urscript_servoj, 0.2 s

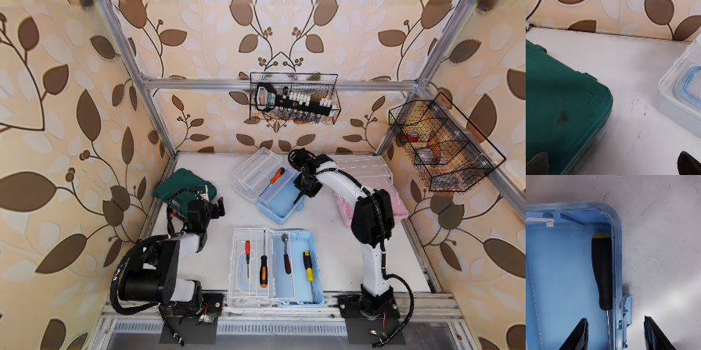R joints 28 122 108 -64 11 67, 421 -120 104, 26 -8 -96, -63 -77 -11, 39. L joints -3 81 21 36 -2 -7, 374 292 95, 91 -1 -41, 3 -100 9, 93. Camera -130 60 882, 64 1 -77, 1 -100 0
servoj([0.4831, 2.1287, 1.8796, -1.1233, 0.1880, 1.1633]) # right
rq_move(147) # right
servoj([-0.0538, 1.4191, 0.3634, 0.6284, -0.0391, -0.1202]) # left
rq_move(0) # left

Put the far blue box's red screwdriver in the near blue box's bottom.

servoj([0.5099, 2.1080, 2.0094, -1.2435, 0.1354, 1.1933]) # right
